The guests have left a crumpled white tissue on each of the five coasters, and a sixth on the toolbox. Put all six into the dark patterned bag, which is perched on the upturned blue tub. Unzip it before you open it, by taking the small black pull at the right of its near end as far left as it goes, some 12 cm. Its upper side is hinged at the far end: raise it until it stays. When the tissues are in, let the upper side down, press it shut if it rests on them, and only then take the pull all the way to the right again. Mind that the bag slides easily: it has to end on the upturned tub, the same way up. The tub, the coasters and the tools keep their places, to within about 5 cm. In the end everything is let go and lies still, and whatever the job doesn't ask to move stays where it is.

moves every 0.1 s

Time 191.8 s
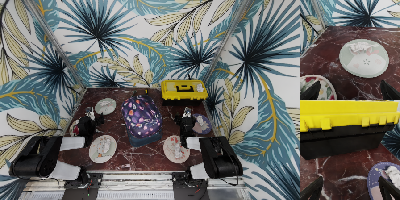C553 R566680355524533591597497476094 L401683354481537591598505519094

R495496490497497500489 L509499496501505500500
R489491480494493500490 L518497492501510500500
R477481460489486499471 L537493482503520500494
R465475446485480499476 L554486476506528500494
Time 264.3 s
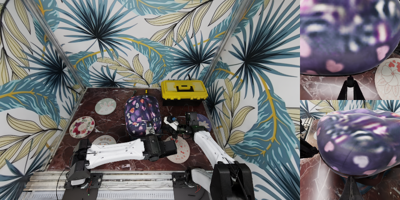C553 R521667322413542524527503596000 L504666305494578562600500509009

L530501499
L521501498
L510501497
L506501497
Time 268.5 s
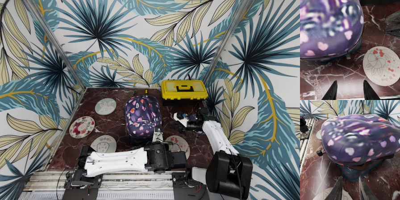C553 R533659323412543523526503596027 L511655294502577564600501496040

L497501503
L500505501
L502505500
L502505500
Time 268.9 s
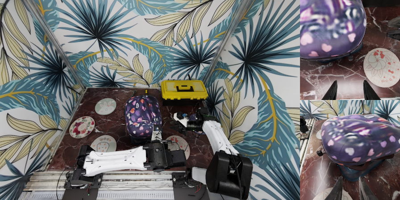C553 R533659323412543523526503596027 L510655295501577564600500498040

L502505500
L502505500
L502505500
L502505500
L502505500
L502504500
L502503500
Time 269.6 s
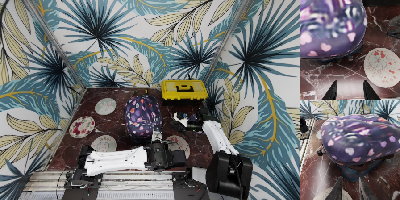C553 R533659323412543523526503596027 L510656295501577564600501498040

hold
hold
hold
hold
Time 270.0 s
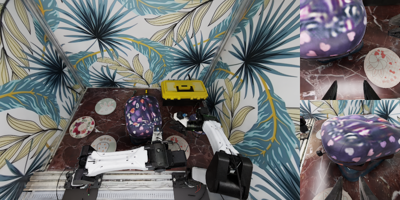C553 R533659323413543523526502596027 L510656295500577564600501498040

hold
hold
hold
hold
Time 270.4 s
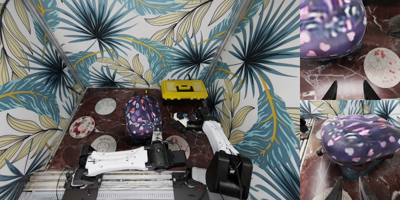C553 R533659323413543523526502596027 L510656295501577564600501498040

hold
hold
hold
hold
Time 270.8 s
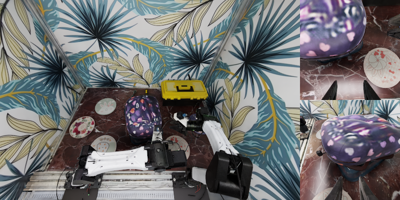C553 R533659323413543523526502596027 L510656295501577564600500498040

done
